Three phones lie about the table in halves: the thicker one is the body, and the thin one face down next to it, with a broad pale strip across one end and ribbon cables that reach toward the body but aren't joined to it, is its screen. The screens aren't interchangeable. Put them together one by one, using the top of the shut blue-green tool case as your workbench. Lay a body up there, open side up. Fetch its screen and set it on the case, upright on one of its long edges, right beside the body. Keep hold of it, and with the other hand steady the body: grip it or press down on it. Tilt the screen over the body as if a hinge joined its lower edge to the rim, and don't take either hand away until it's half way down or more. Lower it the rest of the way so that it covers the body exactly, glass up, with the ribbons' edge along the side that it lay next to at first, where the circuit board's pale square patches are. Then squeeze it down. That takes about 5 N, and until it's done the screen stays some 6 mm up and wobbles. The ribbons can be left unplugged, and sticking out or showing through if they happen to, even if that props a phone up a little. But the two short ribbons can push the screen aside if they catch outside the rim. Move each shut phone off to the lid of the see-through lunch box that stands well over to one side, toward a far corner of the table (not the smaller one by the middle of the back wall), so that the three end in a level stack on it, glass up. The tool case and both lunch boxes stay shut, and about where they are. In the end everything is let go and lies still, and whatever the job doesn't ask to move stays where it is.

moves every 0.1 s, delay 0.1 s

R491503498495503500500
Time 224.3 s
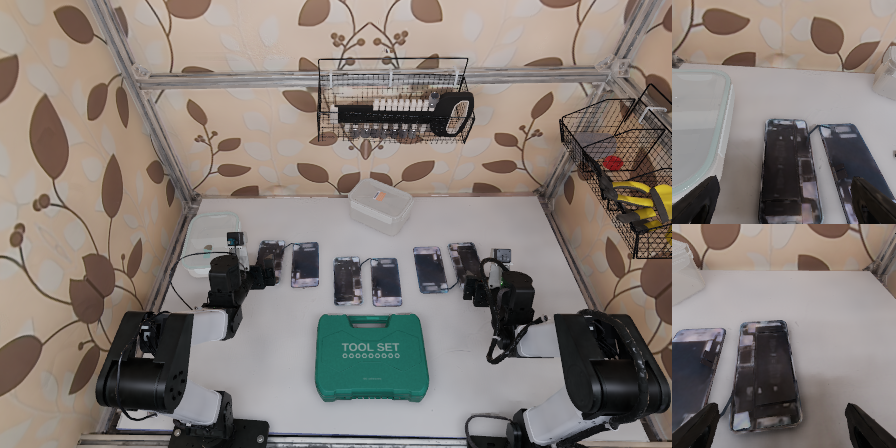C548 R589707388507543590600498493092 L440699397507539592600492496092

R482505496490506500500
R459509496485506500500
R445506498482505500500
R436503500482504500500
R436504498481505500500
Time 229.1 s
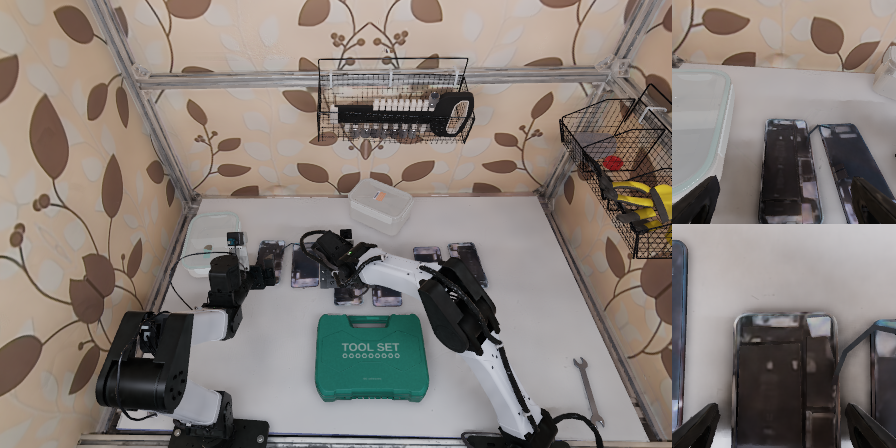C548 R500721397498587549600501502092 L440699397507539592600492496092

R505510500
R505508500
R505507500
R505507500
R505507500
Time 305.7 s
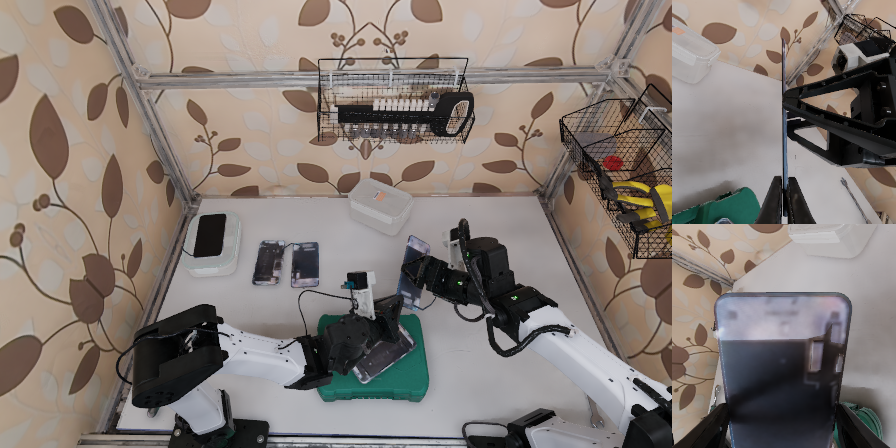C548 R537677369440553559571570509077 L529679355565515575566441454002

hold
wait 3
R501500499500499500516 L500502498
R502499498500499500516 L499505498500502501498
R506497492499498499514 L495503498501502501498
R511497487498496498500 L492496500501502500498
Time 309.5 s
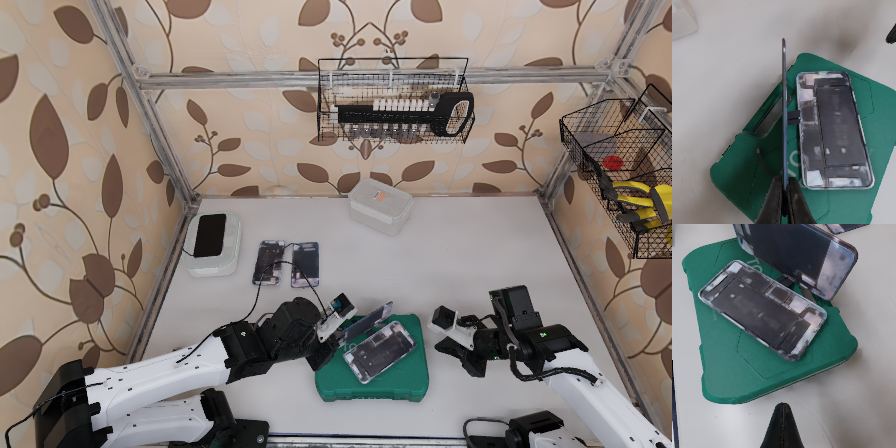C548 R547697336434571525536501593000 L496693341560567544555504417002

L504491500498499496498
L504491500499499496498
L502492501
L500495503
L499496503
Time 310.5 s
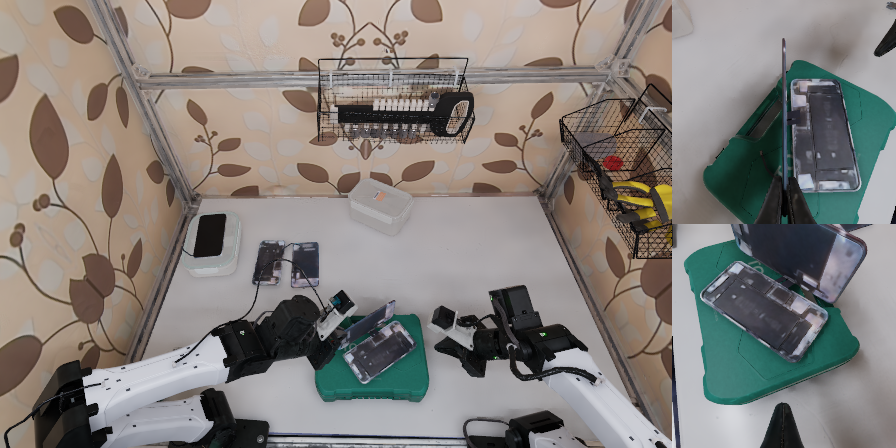C548 R547697336434571524536502593000 L498691341563565542556499417002

L500499501
hold
hold
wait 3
R494499509502503500500 L503498501501500499498
R488499518503506500500 L505497501503500498498
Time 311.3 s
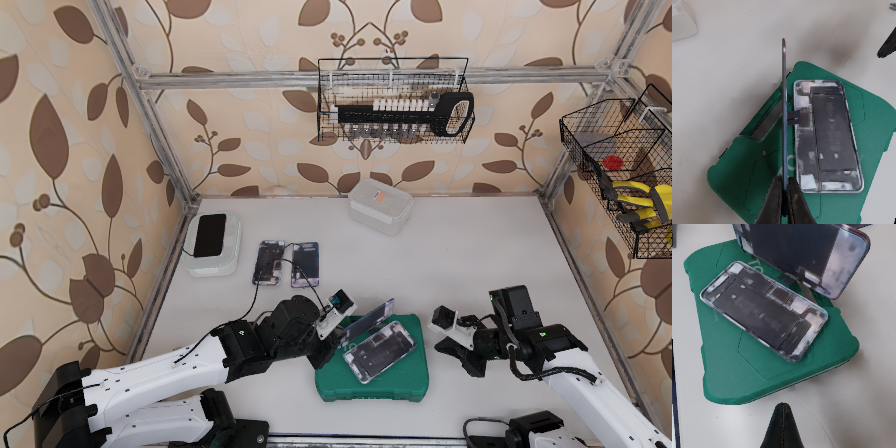C548 R547697336434571525536502593000 L497691341563565543557500417002

R476502523504506500500 L506499501503499497498
R470505523503506500500 L506502500502500497498
R477504520503506500500 L503506500
R481507517503506501500 L500513499
R484508514503504500500 L498519498
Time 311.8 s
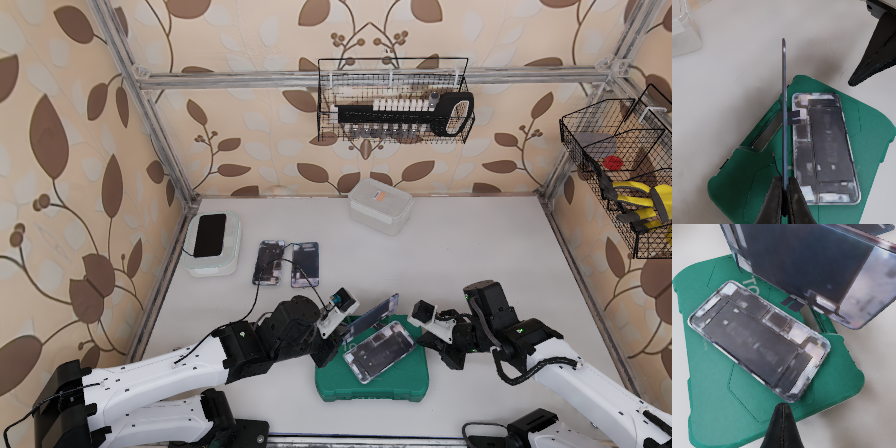C548 R538699340433570526536500593000 L500689342565561545557501418002

R486510509 L498519498
R491513505501502499500 L498518498498500503498
R495514503 L498516498498500503498
R497515502501501500500 L497517497497500503498
R498514500500501499500 L496517497497500503498
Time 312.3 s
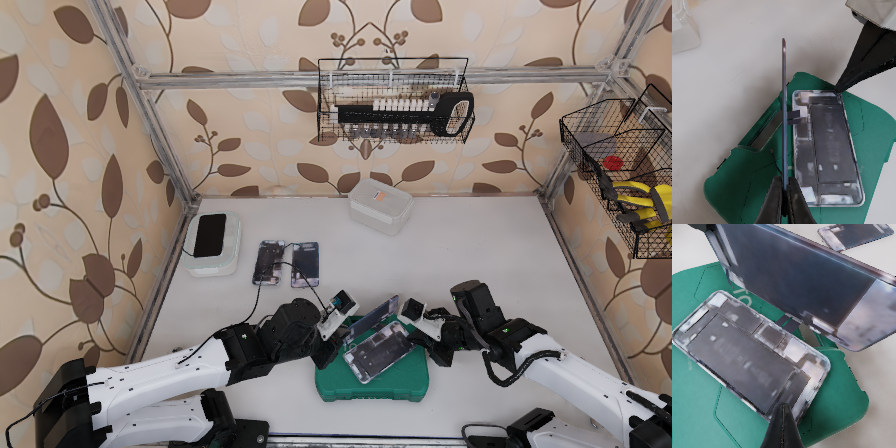C548 R534702343433569527537500593000 L500691342565561545557501418002

R499512499 L496516497497500503498
R500511497499500499500 L496516496497500503498
R500513496 L496516496497500504498
R501513496498500498500 L496516496497500504498
R500510496 L496516497497500504498
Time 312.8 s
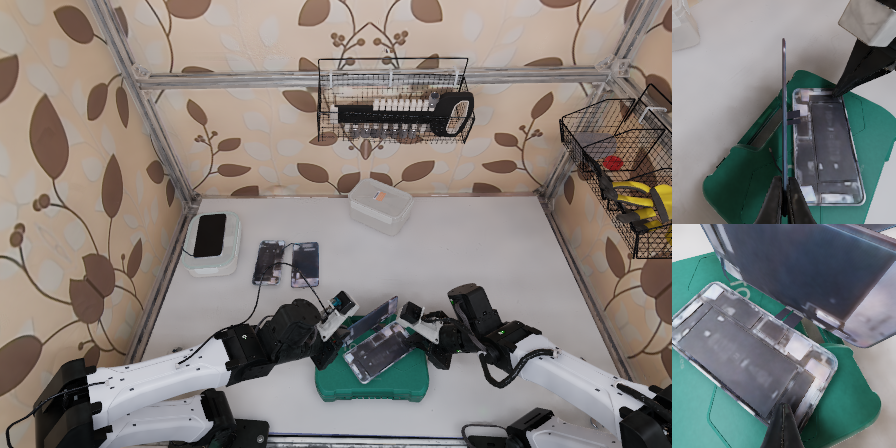C548 R534705342434570526537501593000 L499691342565561545557501418002

R500507497 L496515497497500504498
R500506497 L496515496498500504498
R500505497 L496513497498500503498
R500506497 L497510497
R500506497 L499504499
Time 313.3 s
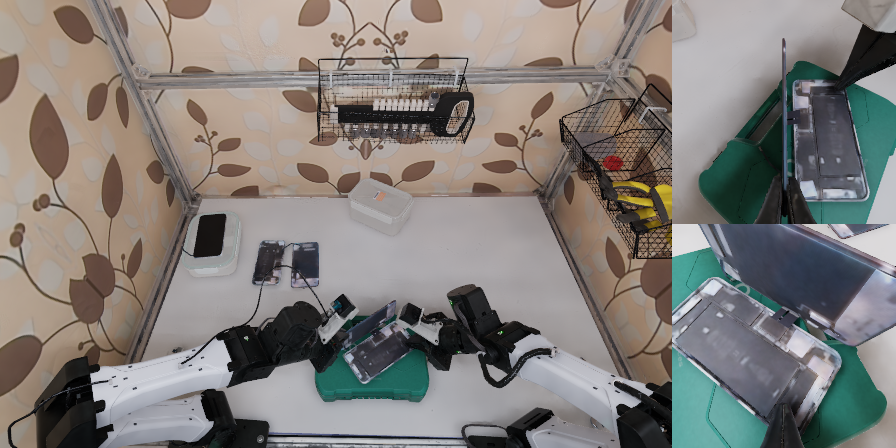C548 R534706342434571525537501593000 L499694341563563544557501418002

R500505498 L499503499
R501504498 L499503499
R502504498 L499503499
R502504498 L499503499
R502504498 L499503499
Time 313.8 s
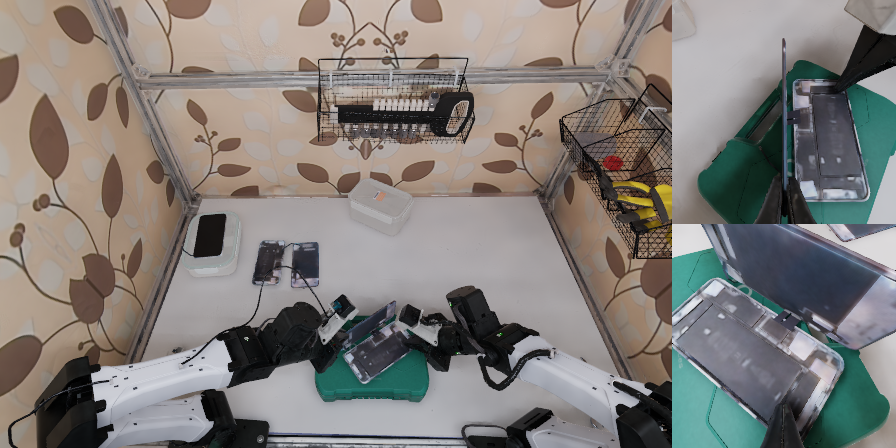C548 R533706342433570525536500593000 L499694341564563544557501418002

R502504498 L499502499
R503504498 L499502499
R503504498 L499502499
R502504498 L499502499
R502504498 L499502499
R502504498 L499502499
R502504498 L499502499
R502503498 L499502499
R502503498 L499502499
R502504498 L499502499
R502504498 L499502499
R502503498 L499502499
R502503498 L499502499
R502504498 L499502499
R502504498 L500490502503499500498
R502503498 L502478504506498499498
R502504498 L503473505509496500498
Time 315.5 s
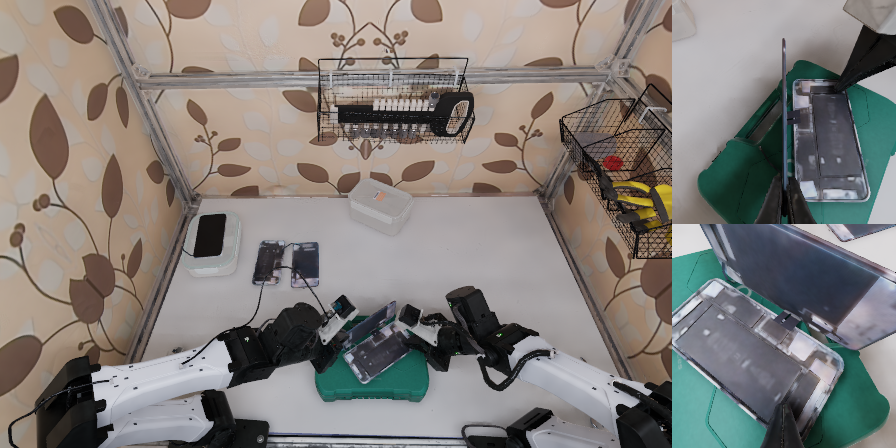C548 R533706342433570526536500593000 L499694341563563545557501418002

R502504498 L505469507511495500498
R502504498 L508469506516494501498
R502504498 L510468507520493502498
R502504498 L513470503523493503498
R502504498 L514470502526492504498
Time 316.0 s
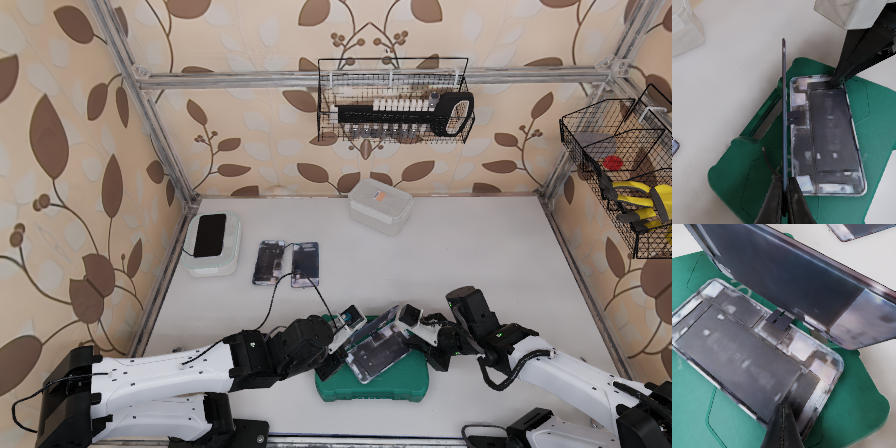C548 R533706342433570526536500593000 L500693338556564552555517419002

R502504498 L515472500528492505498
R502503498 L515473500529492505498
R502504498 L514476499529493505498
R502504498 L515478498528494505498
R502504498 L515481497527494504498
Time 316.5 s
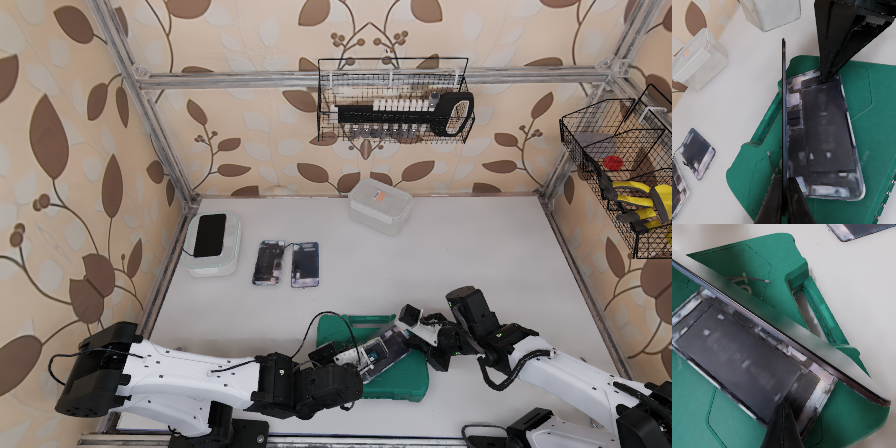C548 R533706342433570526536500593000 L504694332545556569548550428002

R502503498 L516482497525495504498
R502497499500500500500 L515483497522496502498
R501491500502500500500 L514484497519497500498
R499480501504499502500 L512485498515497498498
R496470503505497505500 L511485499513497498498
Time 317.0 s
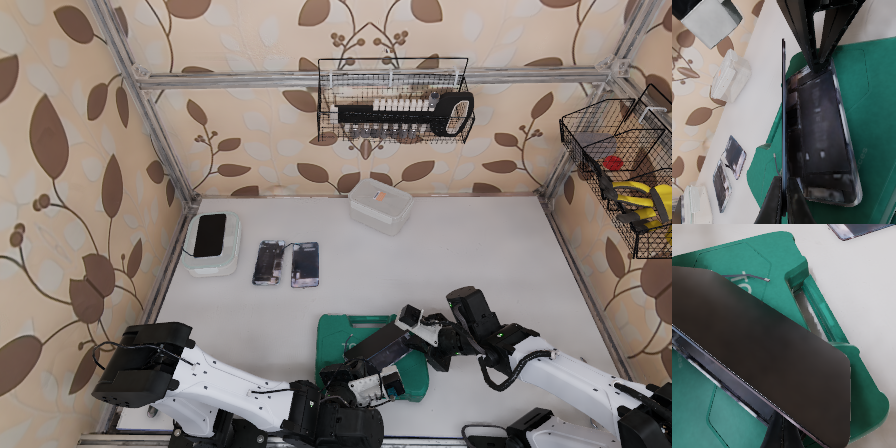C548 R533706342434571526537500593000 L506697329537543582536575444002

R499459501507495507500 L511485501512497497498
R501450501509494508500 L510485501512497497498
R511452496509494507500 L509486501513497498498
R518462492507494505500 L508486501513497499498
R518474490504494504500 L508485501512497499498
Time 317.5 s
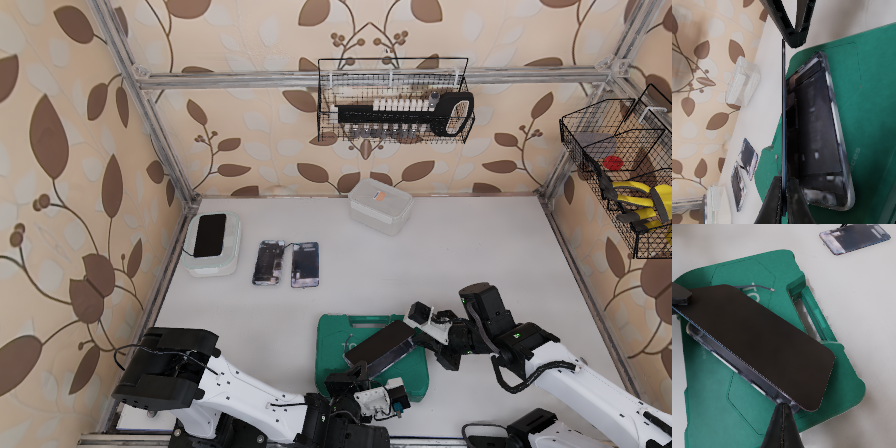C548 R537698340433568528536498593000 L507699328534536587530583454002

R516479490503495503500 L507486501512497500498
R512479493504495503500 L506487501512497500498
R510477497505496503500 L505488501513497501498
R506476500506496504500 L504487502512497500498
R501480502505496504500 L503489502510498500498
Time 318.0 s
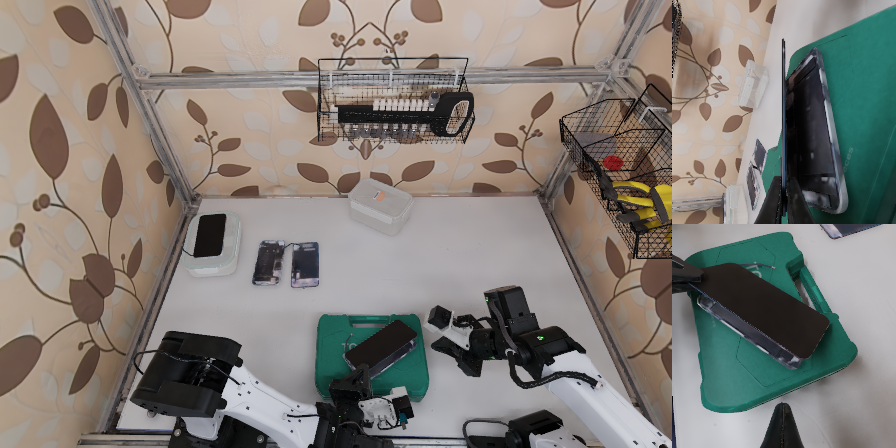C548 R546697336434571526537500593000 L508700327532529590524590463002

R498483503505497504500 L503490502508498500498
R497485505504497504500 L502492501508498501498
R497487507504498503500 L502495501508498501498
R497489507503499503500 L501496501507499501498
R497488508504499503500 L502495501505499500498
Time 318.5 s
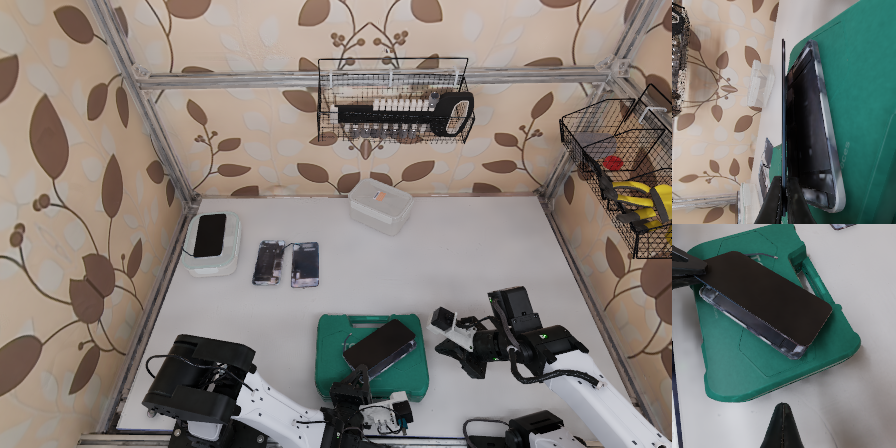C548 R547698335435572524537502593000 L507702327530525592518593469002

R497487508505499503500 L503494500503499499498
R497487508505499503500 L503494500503499498498
R497486508505499503500 L503493501503499498498
R497486508505499503500 L503493501502499497498
R497486508505499503500 L503493501502499498498
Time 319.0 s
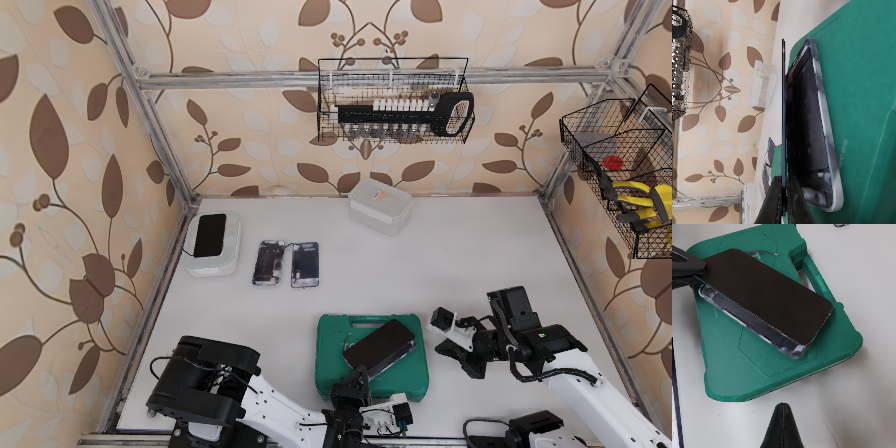C548 R547698335435573524537502593000 L507702327530523593517594471002

R497486508505499504500 L503493501502499498498
R497486507505499503500 L503493501502499498498
R497487507505499503500 L502494501502499498498
R496490505504498503500 L501495501
R497494502502499502500 L500497501
R498497500 L500498501
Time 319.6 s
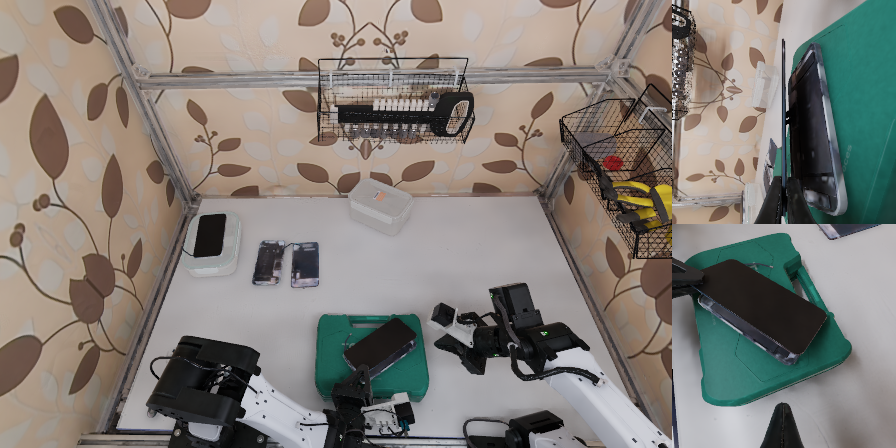C548 R547695337434570526537500593000 L508701327529522593518594472002

R500499500
hold
hold
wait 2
R499506502497503493500 L500501499503500500498
R498511504493507487500 L500501499506500501498
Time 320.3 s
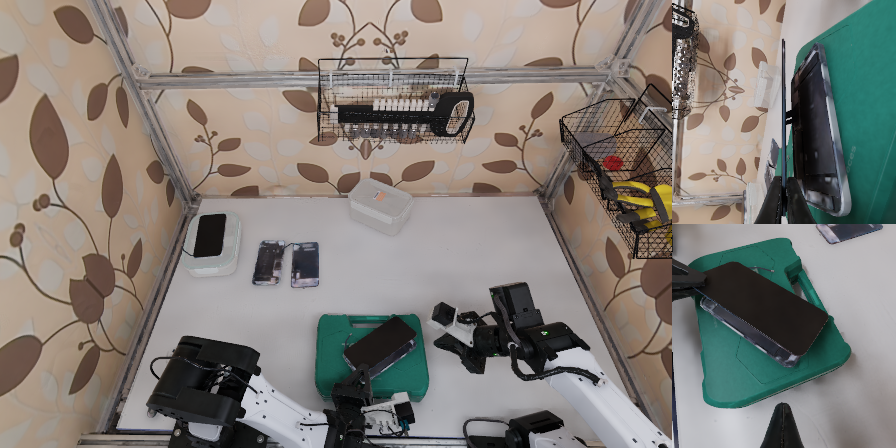C548 R547695337433570526536500593000 L508700327529521593518595473002

R491512505490507480500 L500504498509500503498
R487513505489508475500 L500506497510501505498
R484512504489508472500 L499509496511501506498
R485513503489508471500 L499510496510501506498
R487511502490508471500 L498509497507501505498
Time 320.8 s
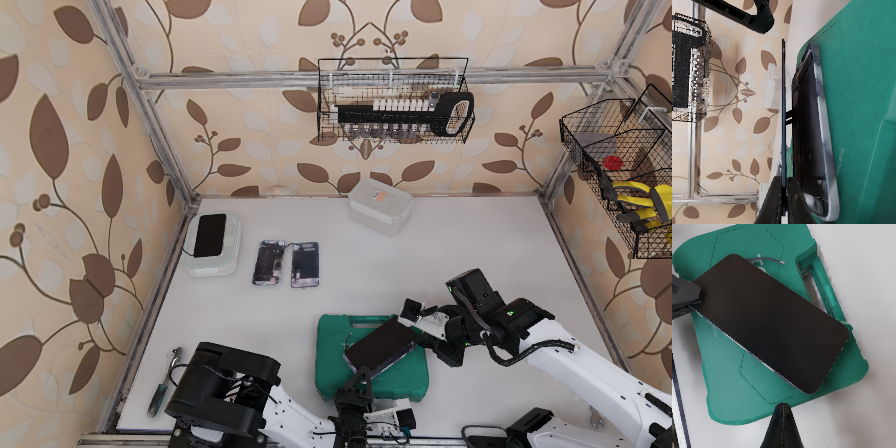C548 R537696338450585517534501594000 L508703327528512595513598484002

R488511501490508470500 L498508497504501504498
R489511499490507469500 L498501498501501500514
R490510497490506469500 L498498498499502498507
R490507498491505470500 L498496494498504497500
R489503498492504472500 L497494489497505498500
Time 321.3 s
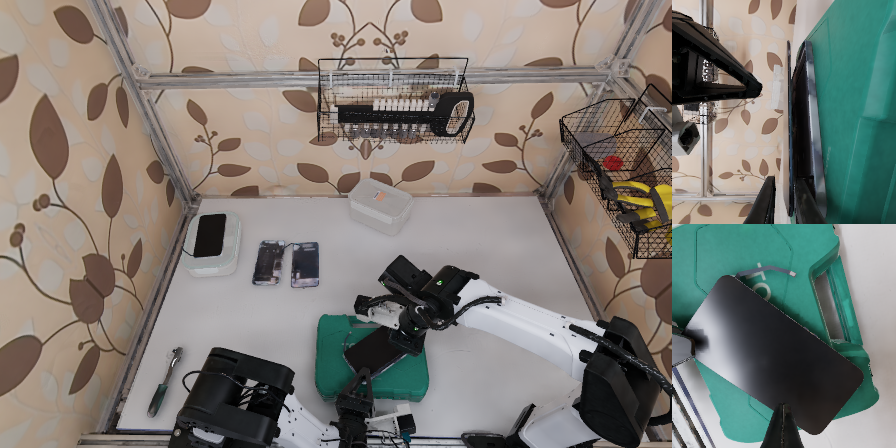C548 R524697340477597507535501594000 L508704326529507596510599489010

R490506498494503477500 L497492482497509498500
R492510499496502481500 L494493477497511499500
R500519499497502487500 L491496480498510500500
R502523501499502492500 L492499484498509501500
R508527498499501493500 L492505493499505503500
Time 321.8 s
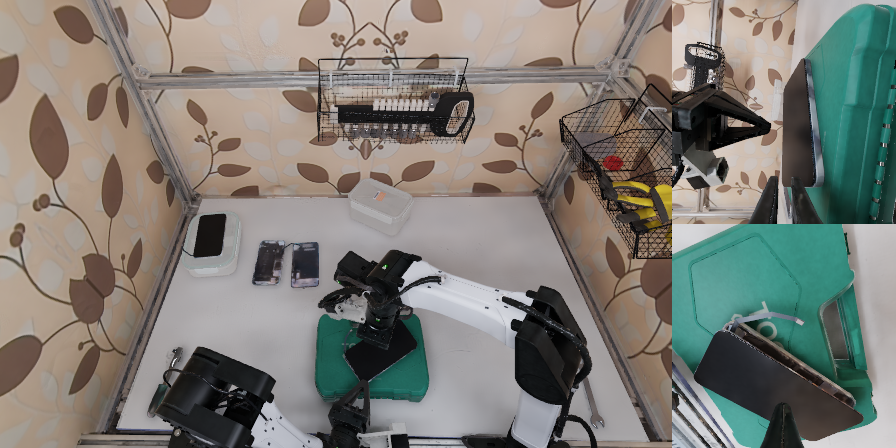C548 R514698342493600501536501593000 L508701319540507592511599488008

R510530497499501493500 L493509499500502504500
R512527495498501492500 L496507500499501503500
R513525494497501491500 L497507500499501503500
R514523493497501491500 L497506500498501502500
R516523491497501490500 L497506500498501502500
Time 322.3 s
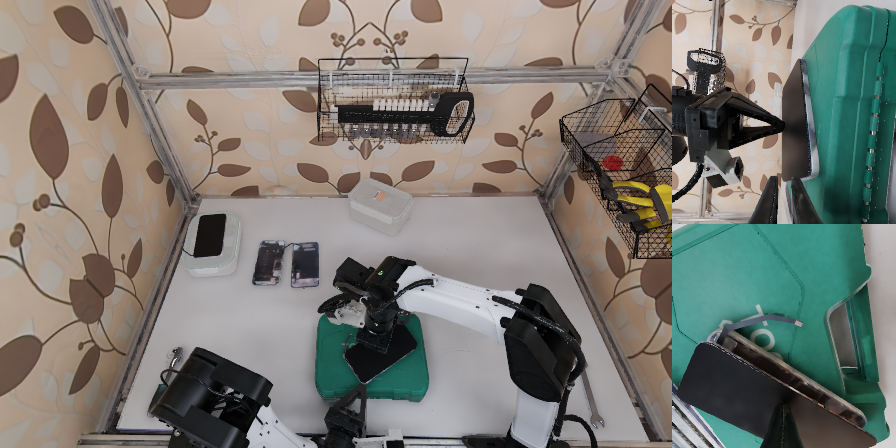C548 R515703342494600501536501593000 L507702318542507591508599488008

R517523490496501489500 L497506500498501502500
R517522491496501489500 L497506500498501502500
R516520492497501490500 L497506500499501503500
R518521490496501489500 L497506500499501503500
R519523489495500488500 L498505501
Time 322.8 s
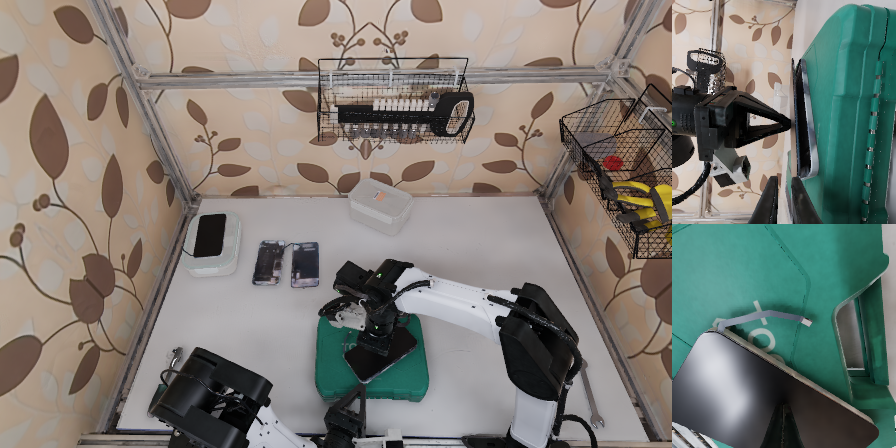C548 R515705341496600499536502593000 L506702318542507591508599489008

R520523489495501488500 L499504500
R519521489496501488500 L500503500
R519519489496500489500 L502500499
R519519489496500489500
R519519490496501489500
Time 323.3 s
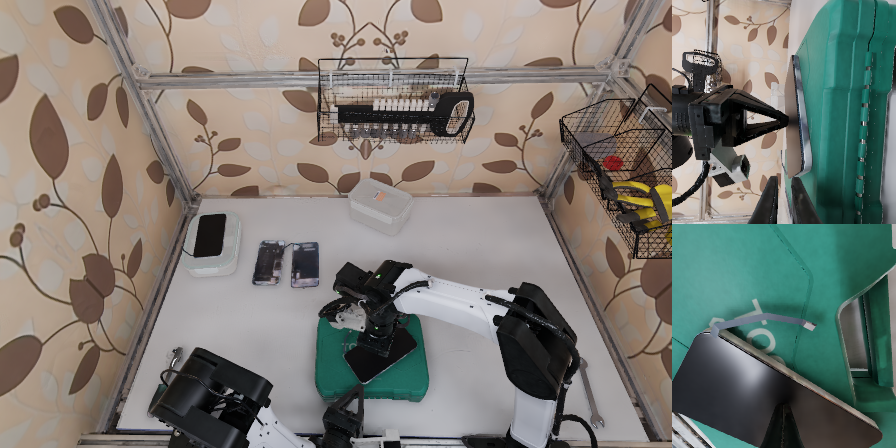C548 R516706341497600499536502593000 L505703318542509590506599488008

R519519489496501489500 L502499500
R519519489496500489500 L502499500
R519519489496500489500
R519519489496501489500
R519519489496501489500
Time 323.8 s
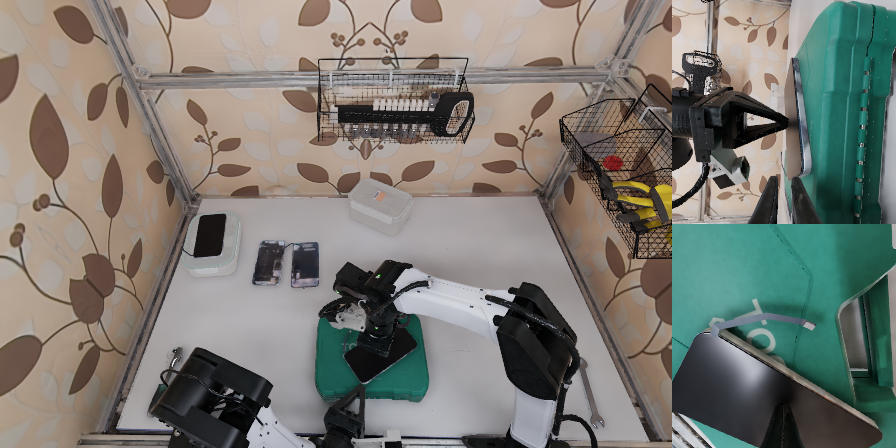C548 R516706341497600499536502593000 L506703317542509590506599487008

R519519489496501489500
R519519490496501489500
R513505493497500494500 L499493503499500501500
R506491495499500499500 L500486505498500503500
R505477497500500501500 L499480509491498501540
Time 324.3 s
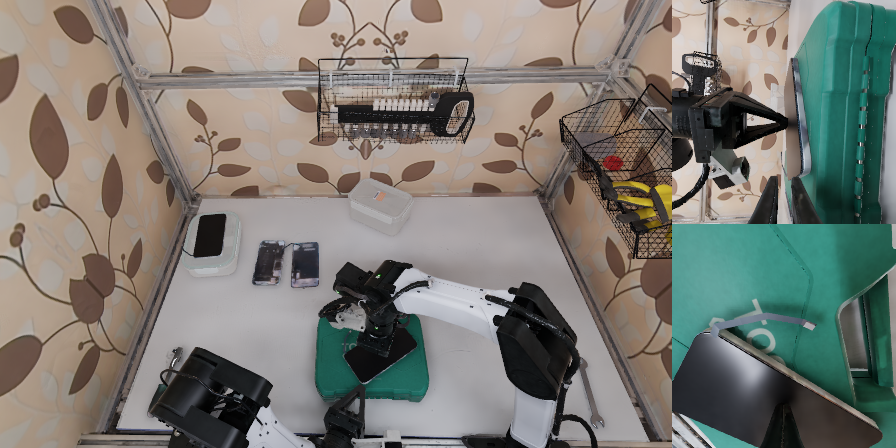C548 R516706341497600499536502593000 L506703318543510590505599487008

R503463499501500503500 L497478513485496499540
R515456501502500503540 L499487515473492497540
R528457499501499501540 L501496514464489496540
R549469503503500501540 L505503513457488495536
R561477508505500503540 L505507511454487495517
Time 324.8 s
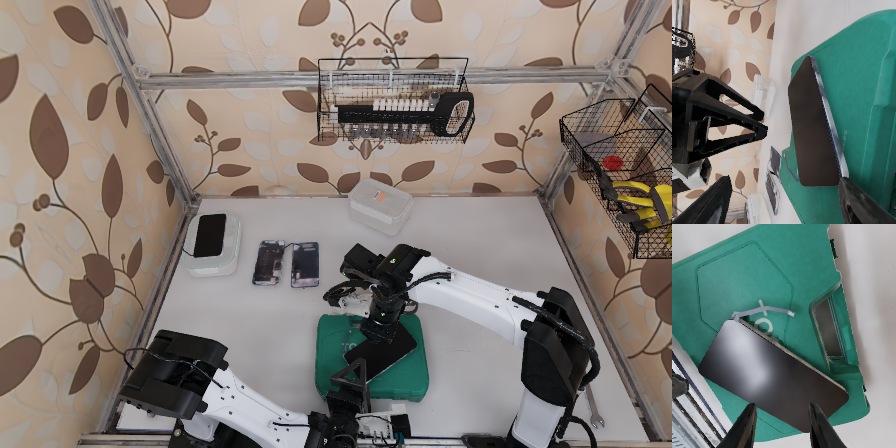C548 R517693343488599502537503593042 L508696323537531588513592462081

R572487509505501504540 L505507509453488494500
R576493507504501503527 L507506506452488493500
R570497505503500502510 L508503505453488492500
R564499502501499502500 L509501504453488492500
R554501500500498501500 L510498503457489492500
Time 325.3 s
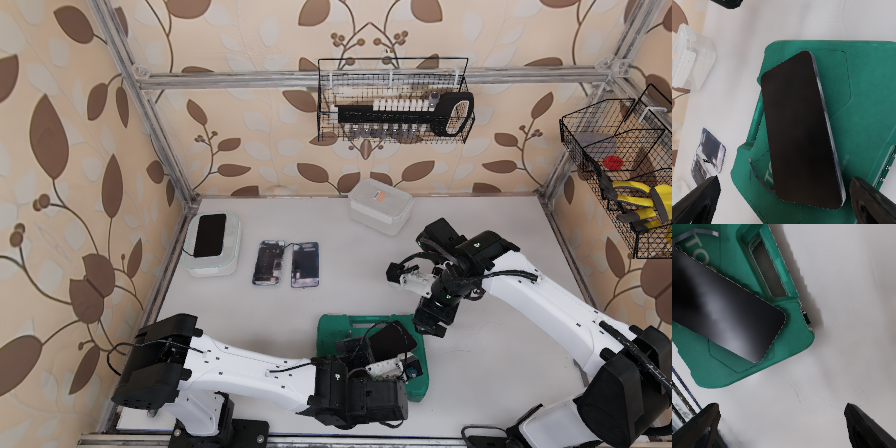C548 R545685350480597511545499589091 L511696330527570566533557425091

R548502497499498501500 L509498502460490492500
R538505495498498500500 L508500501465492494500
R533506494497498500500 L507502501468493495500
R525509494496498500500 L507501500473494496500
R520511494495499499500 L507499501477495496500
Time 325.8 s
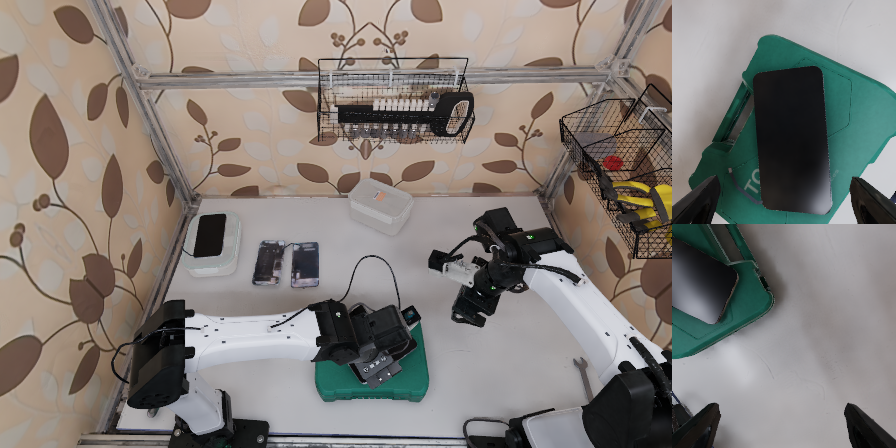C548 R562683355477596517550497587091 L514695336528589536550518415091

R511512492494499498500 L506498500482496497500
R506513491494499498500 L505498501486497497500
R503514490493499498500 L503501499491498499500
R502514490493500498500 L501503498495499501500
R502514490493500498500 L501502497497500501500
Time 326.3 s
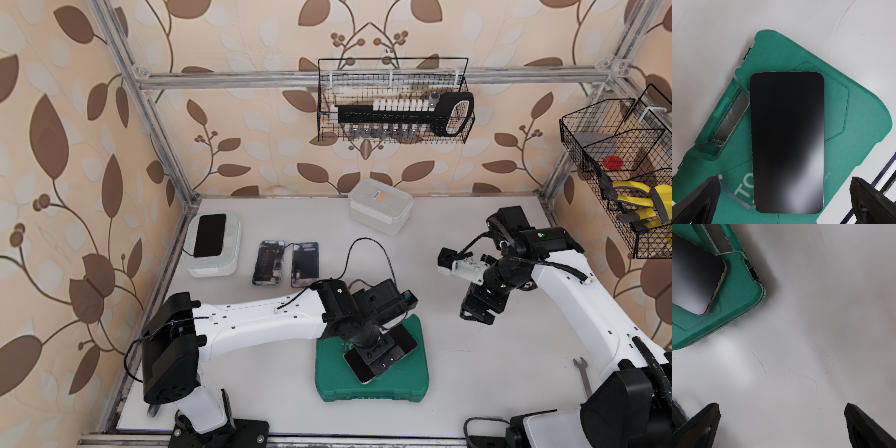C548 R566683356477596517549496587091 L515695337529593522555503416091

R502513489493500498500 L501501498
R502513489493500498500 L501499499
R502513489493500498500 L501499499
R502511491494500498500 L501499499
R502507494496500498500 L501499499
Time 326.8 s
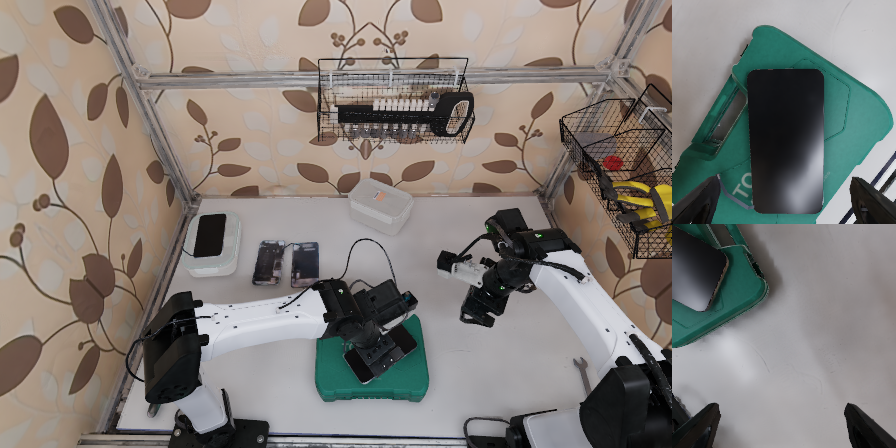C548 R566685355478596514549499587091 L515695337529593521554503416091

R501503496
R501501498 L502499500
R502501499 L502498501
hold
hold
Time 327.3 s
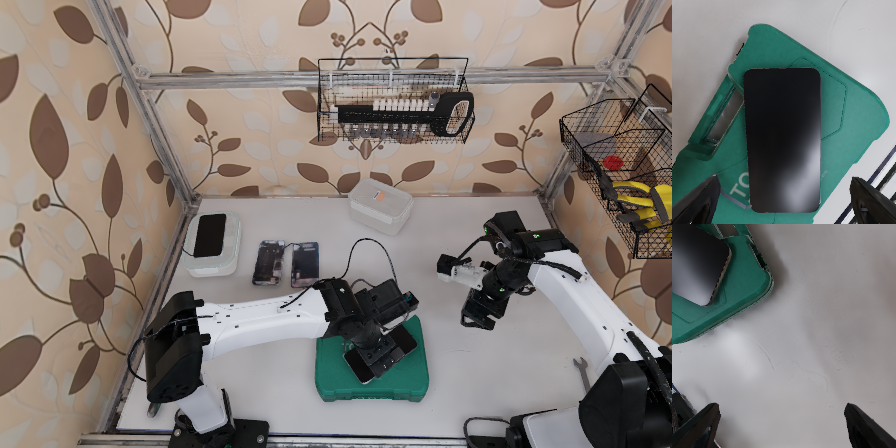C548 R567686354479597511550501587091 L515695337529594520554501416091

hold
hold
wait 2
L503507503501499499500
L505513506501498499500
L506521507501497499500
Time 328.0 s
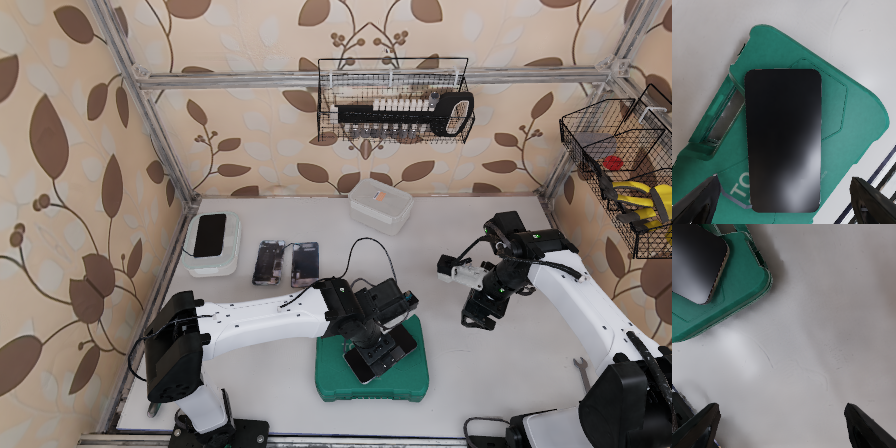C548 R567686354479597511550500587091 L516695337529594520555501416091

L506527506
L504526505
L504522504
L503517504
L502515502
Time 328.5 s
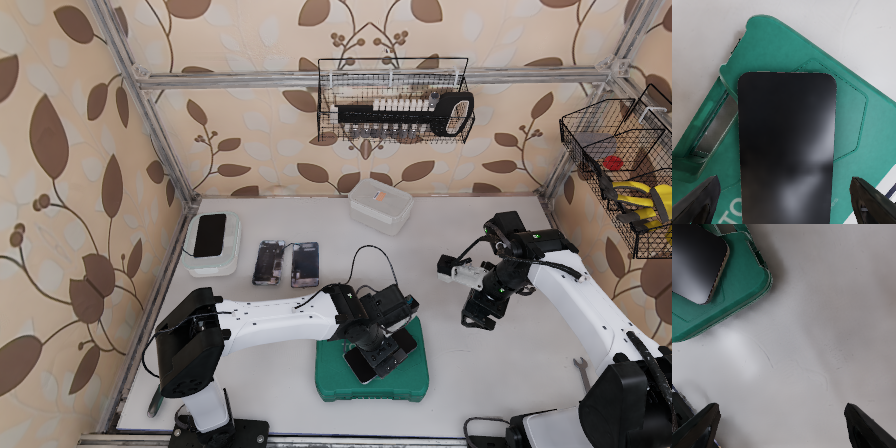C548 R567686353479597511550500587091 L517703339528594520557501418091

L501514501
L501514501500500500500
L500514501
L499513500
L499511500
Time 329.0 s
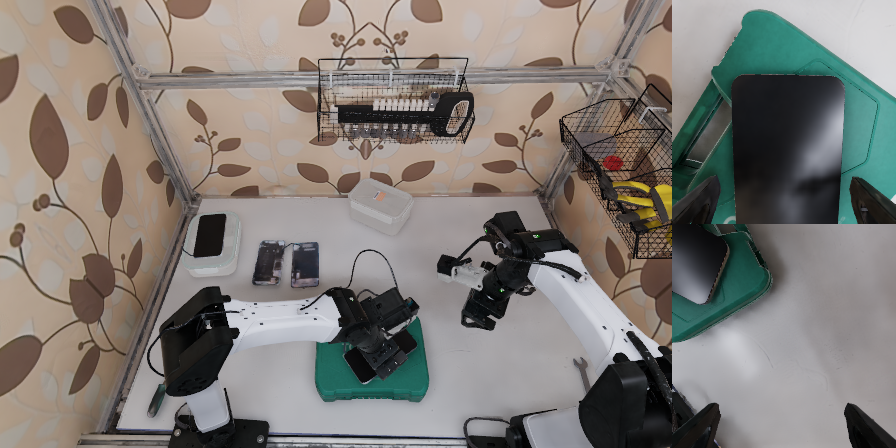C548 R567686353479597511550500587091 L518707339528594520557501418091

L500510499
L500508500
L499508499
L498507499
L498507499
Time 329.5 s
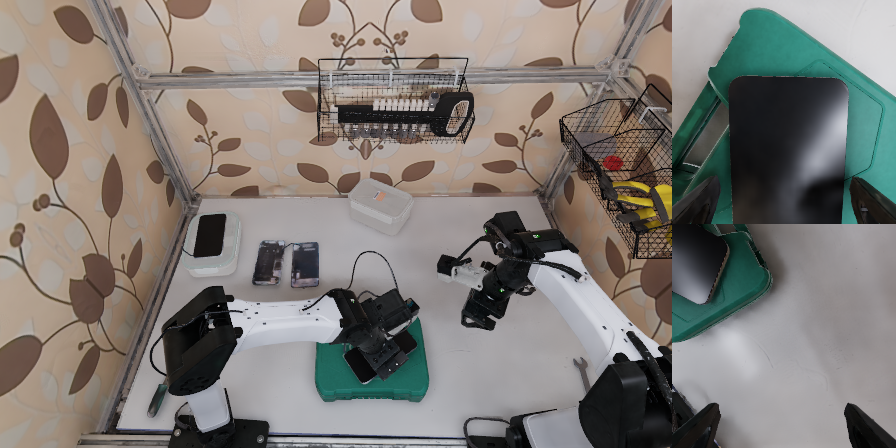C548 R567686353479597511550500587091 L518708339529594520557501418091

L498507499
L498507499
L498505499
L499503499
hold
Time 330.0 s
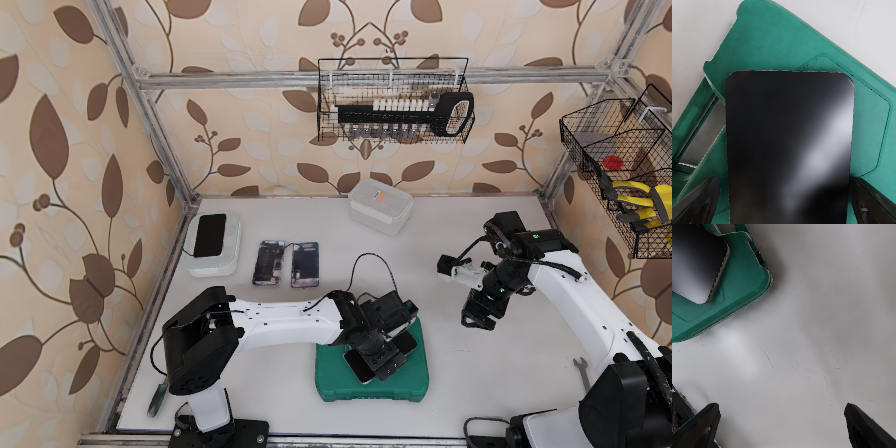C548 R567686353479597511550500587091 L518709339528594520557501418091

hold
hold
hold
L499501499500500501464
L499501499500500501464
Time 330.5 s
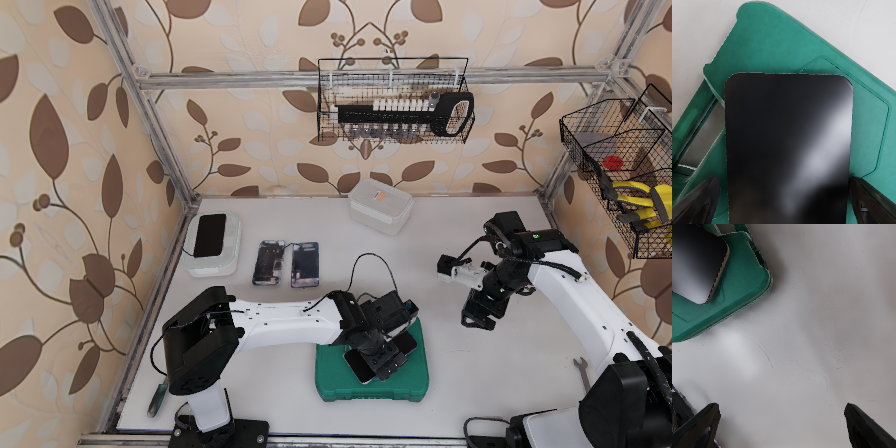C548 R567686353479597511550500587091 L518709339529594520557500418084

L498501499500500501478
L498501499500500501478
L498501499500500501478
L499493500501500500490
L499485500501501498490
L499472502502501497490
L499460502502501497490
L496444508503500495490
L497430516505498491490
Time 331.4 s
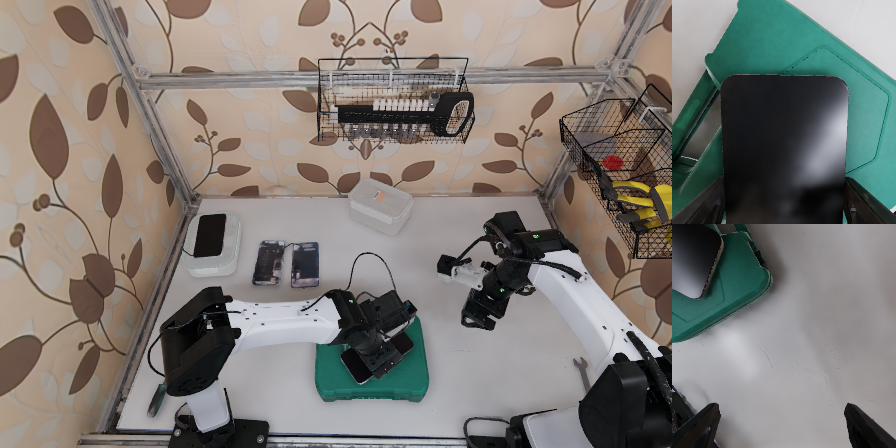C548 R567686354479597512550500587091 L516707338526595519557501418078

L484437528505494490490
L469452536504490492490
L455469545504487494490
L450479550504485495490
L446488551503484496490
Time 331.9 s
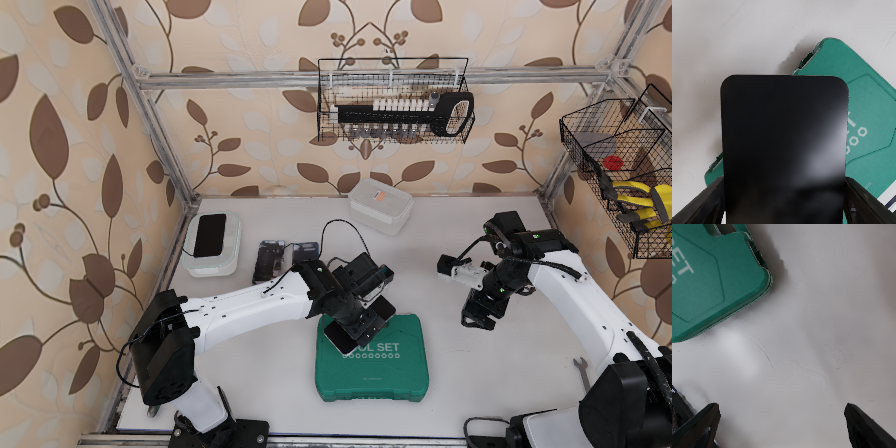C548 R567686354479597512550500587091 L505694351527593526569500427078

L447492552503484497490
L449488555504485496490
L451482558506485495490
L450480559507485495490
L450480560507485496490
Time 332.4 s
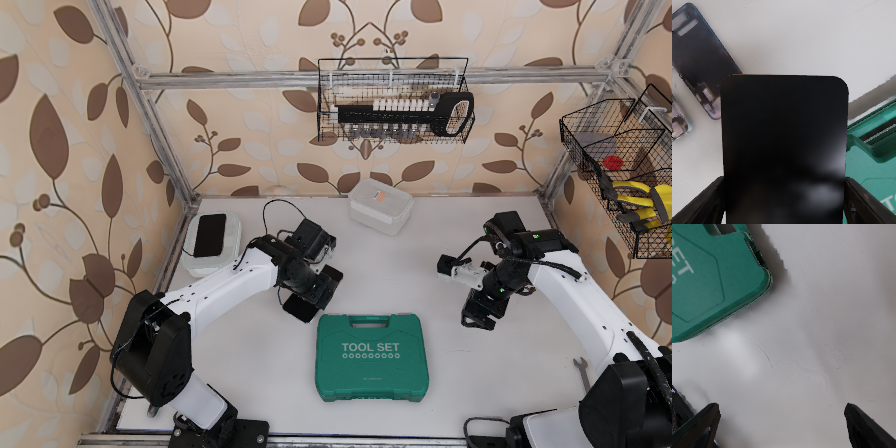C548 R567686354479597512550500587091 L478696371516594531587502451078

L449481561507484496490
L447481561507484497490
L445482560506483498490
L444482560506482498490
L447482557506483498490
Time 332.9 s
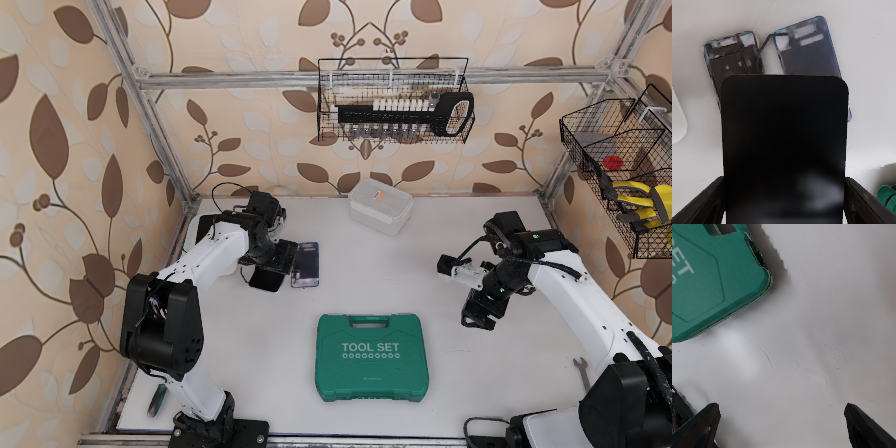C548 R567686354479597512550500587091 L453696392506594534597502478078

L448482552506483499490
L454482547506485499490
L458482544506486499490
L464482538506488499490
L468483533505490499490
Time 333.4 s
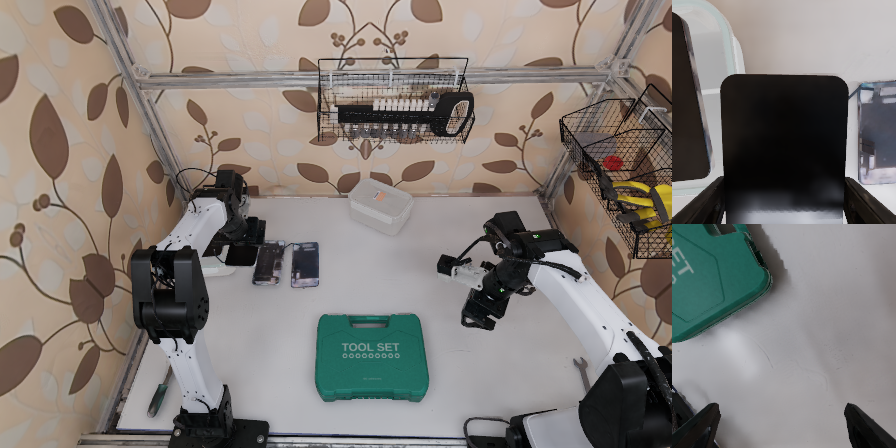C548 R567686354479597512550500587091 L432696409498594535600502500078

L474484527505492499490
L479484524504493499490
L486488518504496499490
L491491514504497499490
L495490509504499500490
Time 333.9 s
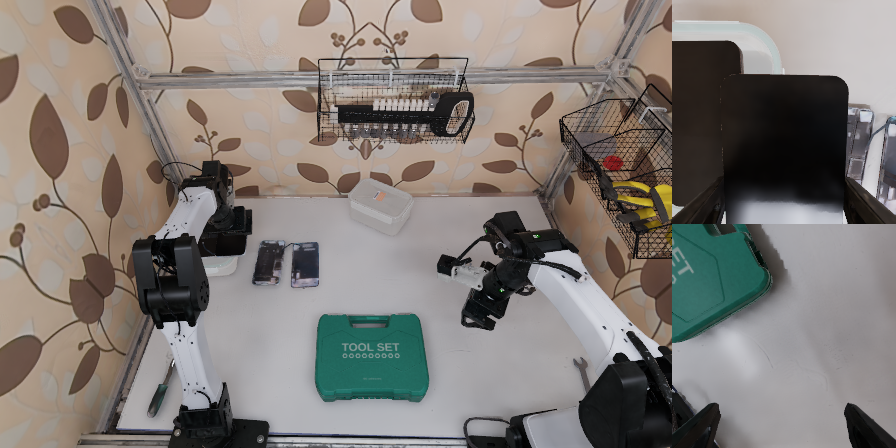C548 R567686354479597512550500587091 L424697416495594534600501510078

L497487509505499500490
L497486510505499500490
L497486510505499500490
L497486510505499500490
L497485510505499500490
L497486510505500500490
